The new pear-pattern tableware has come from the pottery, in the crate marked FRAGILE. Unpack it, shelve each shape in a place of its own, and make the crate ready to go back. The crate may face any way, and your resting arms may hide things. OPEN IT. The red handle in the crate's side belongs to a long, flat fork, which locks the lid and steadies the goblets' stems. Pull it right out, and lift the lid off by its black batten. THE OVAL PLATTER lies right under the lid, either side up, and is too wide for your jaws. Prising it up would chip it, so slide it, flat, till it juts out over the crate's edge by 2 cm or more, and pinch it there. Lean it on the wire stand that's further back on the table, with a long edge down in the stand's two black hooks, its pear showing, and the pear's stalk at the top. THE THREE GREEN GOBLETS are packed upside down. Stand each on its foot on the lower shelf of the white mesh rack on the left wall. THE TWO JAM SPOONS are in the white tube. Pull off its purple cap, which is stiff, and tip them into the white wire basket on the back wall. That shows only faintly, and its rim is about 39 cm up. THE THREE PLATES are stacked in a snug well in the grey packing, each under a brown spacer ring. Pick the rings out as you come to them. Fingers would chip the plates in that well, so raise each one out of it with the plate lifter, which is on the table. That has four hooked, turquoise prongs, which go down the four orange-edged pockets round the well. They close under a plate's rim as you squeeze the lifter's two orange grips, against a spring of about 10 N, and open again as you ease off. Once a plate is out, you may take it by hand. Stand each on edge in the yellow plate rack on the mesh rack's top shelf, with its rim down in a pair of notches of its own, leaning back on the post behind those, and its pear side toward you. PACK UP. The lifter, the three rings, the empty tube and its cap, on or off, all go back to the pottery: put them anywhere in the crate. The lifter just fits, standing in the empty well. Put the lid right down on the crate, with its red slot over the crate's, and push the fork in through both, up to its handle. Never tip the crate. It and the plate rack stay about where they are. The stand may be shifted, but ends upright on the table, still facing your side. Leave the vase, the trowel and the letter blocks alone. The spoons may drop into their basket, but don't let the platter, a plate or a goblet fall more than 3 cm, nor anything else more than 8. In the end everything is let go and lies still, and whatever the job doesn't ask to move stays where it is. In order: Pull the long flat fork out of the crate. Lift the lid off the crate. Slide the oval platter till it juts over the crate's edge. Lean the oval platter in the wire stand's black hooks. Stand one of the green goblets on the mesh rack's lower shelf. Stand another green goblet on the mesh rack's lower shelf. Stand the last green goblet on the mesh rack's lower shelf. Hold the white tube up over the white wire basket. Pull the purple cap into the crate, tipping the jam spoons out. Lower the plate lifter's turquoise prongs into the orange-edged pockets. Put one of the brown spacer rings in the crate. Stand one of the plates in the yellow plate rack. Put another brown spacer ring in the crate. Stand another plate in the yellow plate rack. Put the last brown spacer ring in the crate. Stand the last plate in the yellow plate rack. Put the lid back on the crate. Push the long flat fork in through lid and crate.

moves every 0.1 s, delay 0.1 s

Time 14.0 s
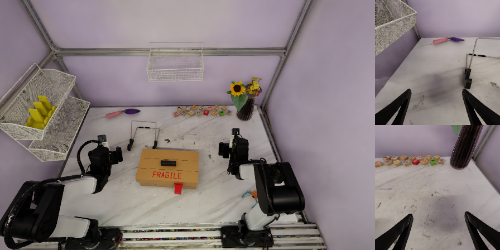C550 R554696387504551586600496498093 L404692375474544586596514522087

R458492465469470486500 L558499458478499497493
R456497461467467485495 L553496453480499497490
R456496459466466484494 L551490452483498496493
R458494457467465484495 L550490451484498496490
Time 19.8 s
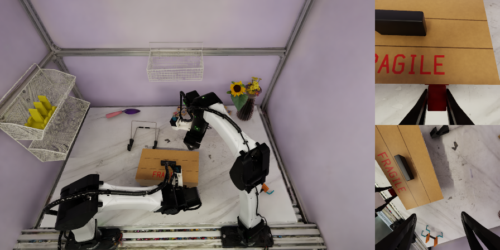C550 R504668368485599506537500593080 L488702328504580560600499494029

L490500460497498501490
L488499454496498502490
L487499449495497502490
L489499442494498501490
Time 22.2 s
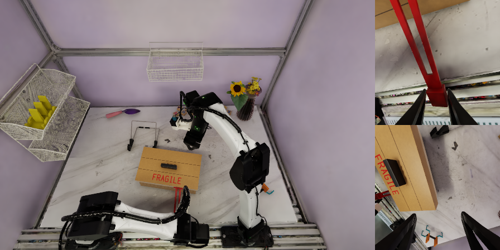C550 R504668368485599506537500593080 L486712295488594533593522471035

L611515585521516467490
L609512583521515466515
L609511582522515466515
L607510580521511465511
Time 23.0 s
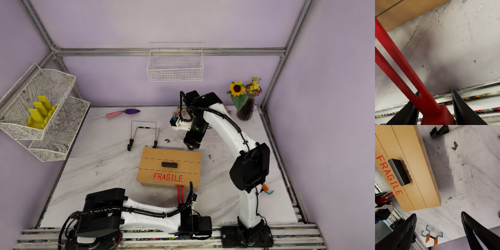C550 R504668368485599506537500593080 L491716299493594533590520460050

L508499508
L506499508
L506499508
L506499508
L506499508
L506499508
L506499508
L507495509508492493500
L507490511514484488500
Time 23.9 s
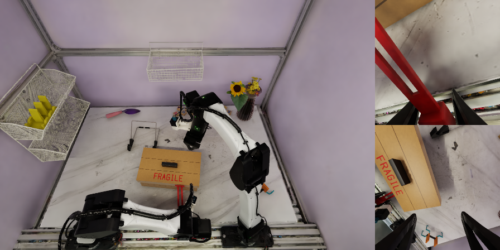C550 R504668368485599506537500593080 L491716299493594533589520459050

L507487510518480486500
L507484510520479484500
L507481510520479484500
L504480507519480485500
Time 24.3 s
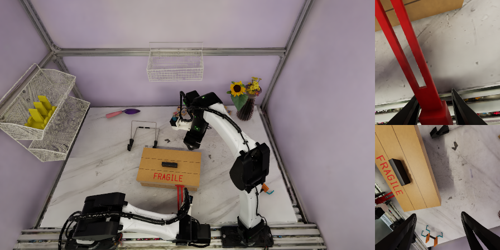C550 R504668368485599506537500593080 L491716299496590542596515477050

L504479504519481486500
L503479503518481486500
L503480501516484488500
L505482499514487490500
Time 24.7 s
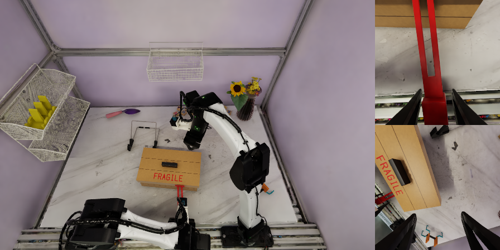C550 R504668368485599506537500593080 L492713298499584554600504496050

L505485501511491494500
L503488503508495497500
L501489505507497499500
L500490504506499501500
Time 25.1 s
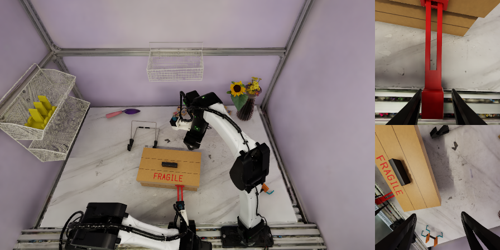C550 R504668368485599506537500593080 L493712297500580560600497505050

L500490504505500501500
L501491503504500502500
L501492502503500501500
L501495501
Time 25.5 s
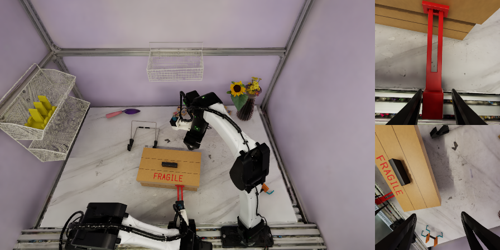C550 R504668368485599506537500593080 L493710298499578562600496506050

L499498501
hold
hold
hold
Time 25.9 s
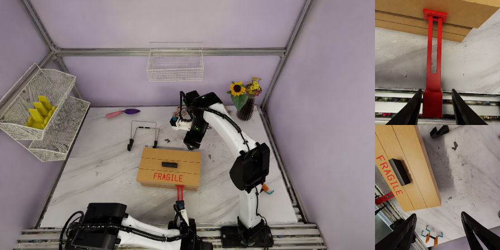C550 R504668368485599506537500593080 L493709298498577563600497506050

hold
L498501497500501501500
L495501494499501502500
L494501491499501503493
L493502490499501503493
L495502493
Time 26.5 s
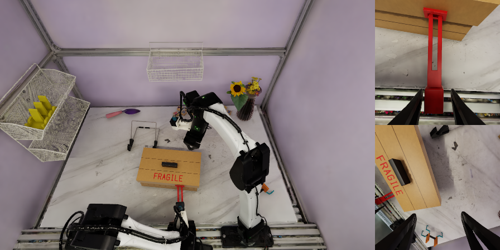C550 R504668368485599506537500593080 L493709297498577564600499504045

L497501496
L498501499499500500475
L499501499499500500475
L499501499499500500487
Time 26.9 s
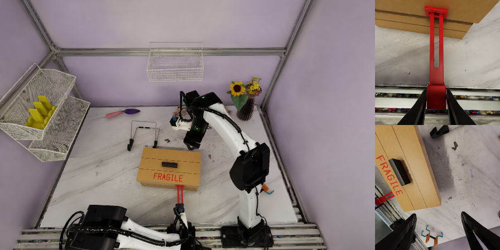C550 R504668368485599506537500593080 L492709296498577564600500504031

L499501499499500500490
L499501499499500500490
L499501499499500500490
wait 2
L496499497496502500490
L493497495492505500490
L490494494491506499490
L490491493490505499490
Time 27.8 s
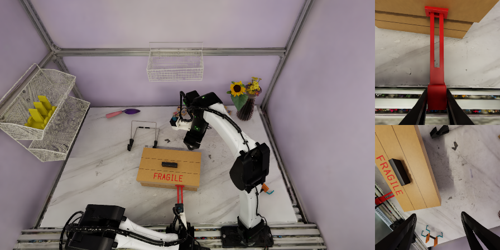C550 R504668368485599506537500593080 L491709296499578563600501501029

L492493489491504498490
L494495487493503499490
L494497485494502499490
L494498483494501499490
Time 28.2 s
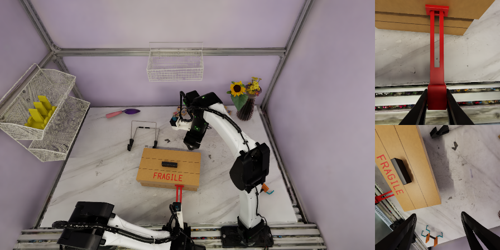C550 R504668368485599506537500593080 L489707295502580559600501496029

L492498480494501500490
L492499478494501500490
L492497473493501500490
L493496473492501499490
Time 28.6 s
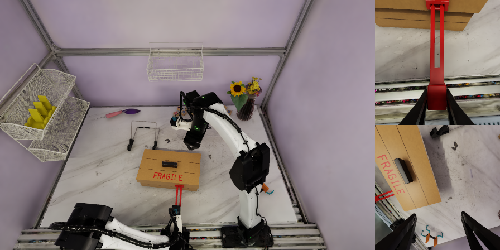C550 R504668368485599506537500593080 L487707290503581558600502493029

L496493477493500499490
L498490479494501498490
L500489485496500497490
L502488491497500497490
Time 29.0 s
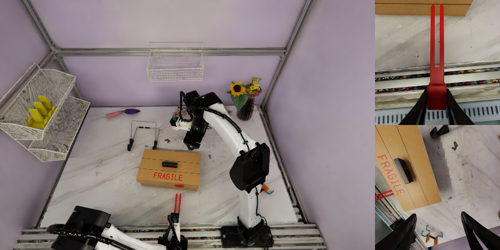C550 R504668368485599506537500593080 L486708283502584554600503491029

L503488496498499496490
L503489497498499496490
L503489497498499496490
L503489498498499497490
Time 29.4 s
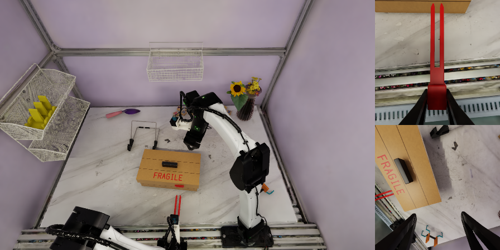C550 R504668368485599506537500593080 L485708282503585553600503491029

L503491498498499497490
L502494498
L500499499
L500500500
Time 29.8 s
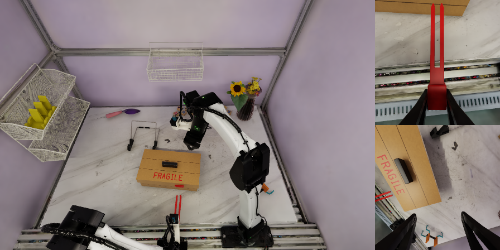C550 R504668368485599506537500593080 L486705282505585552600499491029

hold
hold
L510503503499520501490
L519505505498539501490
L519505508498549501490
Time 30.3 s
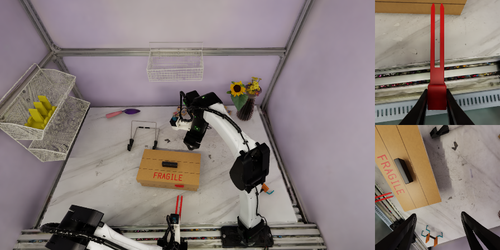C550 R504668368485599506537500593080 L486705282508586550599500484029

L520504511498550500490
L521504517498546499490
L521507522498544499490
L520510532499540499490
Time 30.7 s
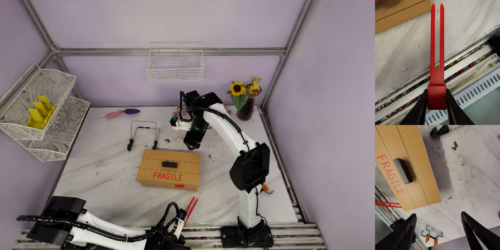C550 R504668368485599506537500593080 L488706287525588540583502444029

L519512538499538499490
L518514544499531499490
L518514548499525497490
L517516536500519496490
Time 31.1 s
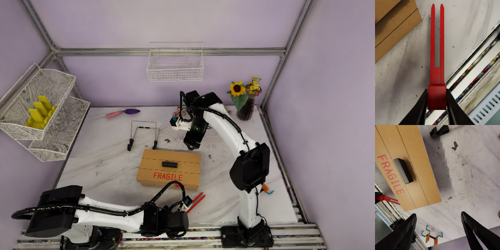C550 R504668368485599506537500593080 L489710302530591529565503424029

L514522524501514497490
L507528508500511499490
L504529501500508500490
L507517499500506498490
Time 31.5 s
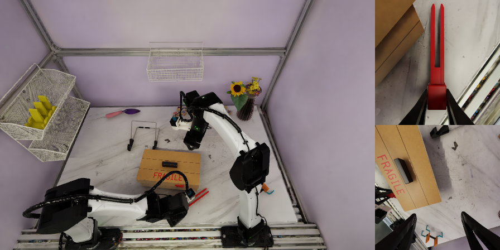C550 R504668368485599506537500593080 L490715309533591525556502417029

L511506499501505496490
L507504499500504497521
L507504499500503497521
L506505500500502497515
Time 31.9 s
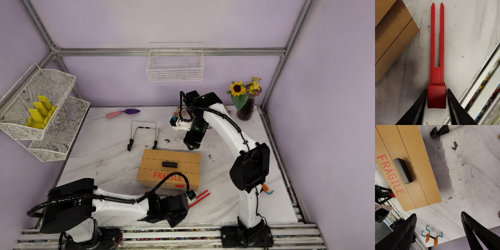C550 R504668368485599506537500593080 L491716309534591524554502416041

L506504500500502497500
L506504501500502497500
L506504501500502497500
L505505501
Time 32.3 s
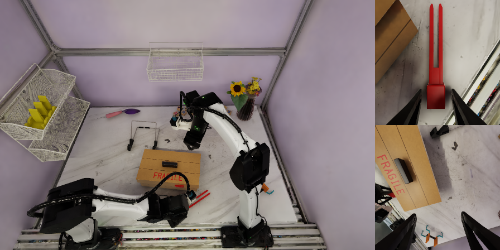C550 R504668368485599506537500593080 L492716309535591524553501415049

L503505501
L490492499499502505500
L479477498497502510500
L469462501496505513500
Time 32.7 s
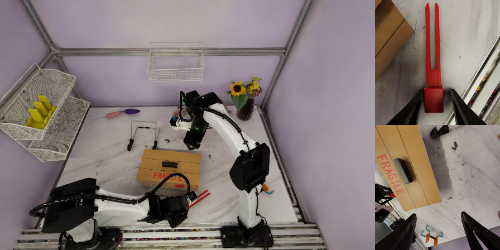C550 R504668368485599506537500593080 L491717308535591522551502414049

L464450505495508512500
L450449511493509513500
L436454513491510515500
L426461513491511515505
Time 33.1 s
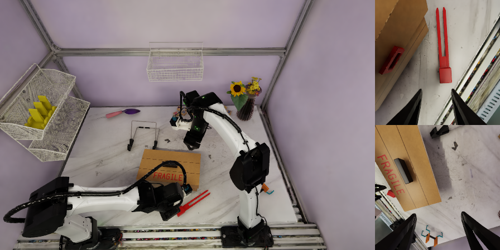C550 R504668368485599506537500593080 L482703313528594517546502411049

L425462511490512514505
L427464511491513511505
L430464512492514508500
R476508489500494500486 L431469515494514505500
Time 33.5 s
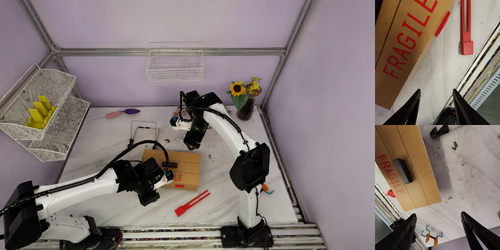C550 R504668368485599506537500593080 L461693322518598510542501409055

R452515478501488500486 L432472516496514503500
R432520470502482501479 L433477518498514501500
R421524466502479501486 L434480519500514500500
R439529473501485501486 L434484519501508499500
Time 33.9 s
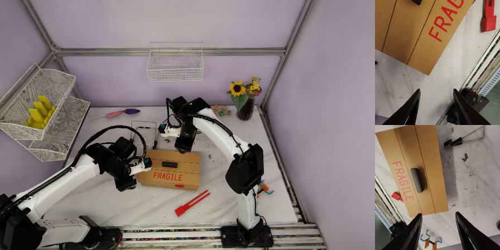C550 R490671361484598505523499597056 L438687332515599507539501408056

R457533480500490500493 L434486519502501498500
R479528490500496500500 L458489509
R492523497 L483491501500505498500
R498519500 L503493495499507498500
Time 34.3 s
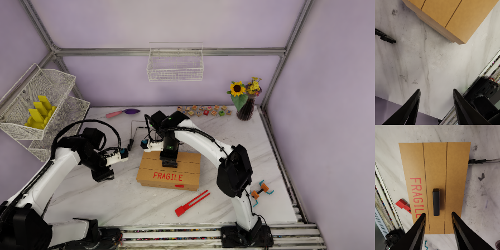C550 R477679353484599502510499600047 L417685340514598511543504410056

R500515499500501499500 L505493494498505498500
R499508499 L505493494498503498500
R499503500 L505493494498502498500
R500503500 L504494495
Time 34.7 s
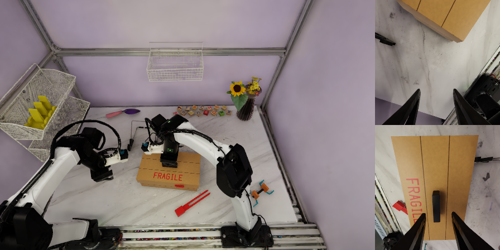C550 R477683353484599502510500599047 L417684340515598510538504408056

R501503500 L503496496
R501503499 L501498497
R501503499
R501502499
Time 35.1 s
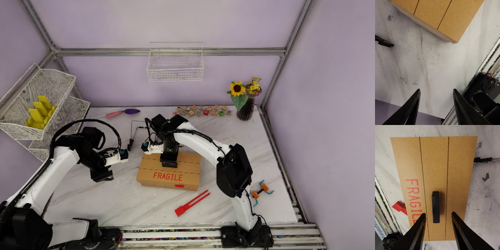C550 R477684353484599502510499599047 L418683338516598508537501407056

hold
hold
hold
hold
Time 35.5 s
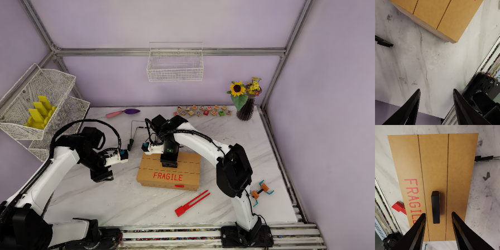C550 R477684353485599502511499599046 L418683338516598508537501407056

hold
R498505499501500502500
R495511498503500504500
R498517496502500502489
R498514496501500502489
R495505500502500503494
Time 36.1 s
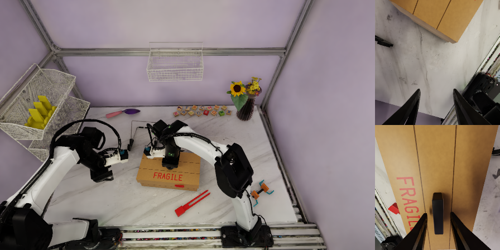C550 R479691352487599501512501599039 L418683338516598508537501407056

R495500501502500503500
R495495501502499503500
R496495500
R497495499501499502470
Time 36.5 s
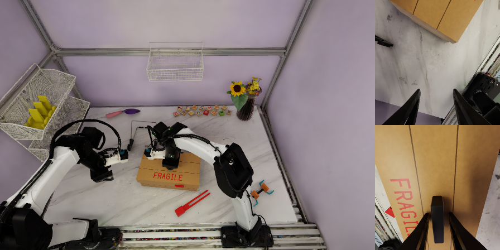C550 R478693352486599501513500599036 L418683338516598508537501407056

R497495499501499502470
R497495498501499502487
R498495499501499501491
R498495499501500501491
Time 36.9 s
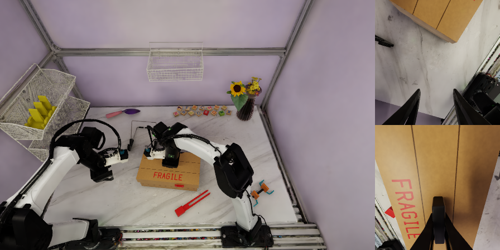C550 R478693352486599502512500599016 L418683338517598508537502407056

R498495499501500501491
R498495499
R498495499
R500485497500499501490
R501475495
R502469495499499500490
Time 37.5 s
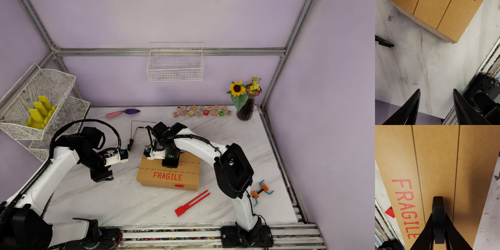C550 R478693352486599502512500599016 L418683339517598509537502407056

R502465496
R501465496
R501468496499499501490
R508468506500500502490
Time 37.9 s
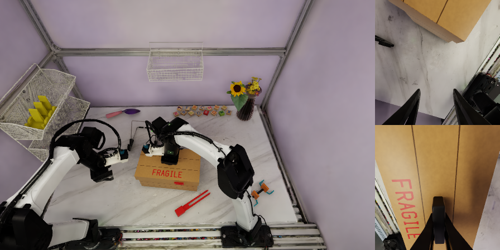C550 R478684352485599503511499599016 L418683339517598509537502407056

R514470515501501503490
R532480525500503502490
R548489533500506501490
R559494538499507500490
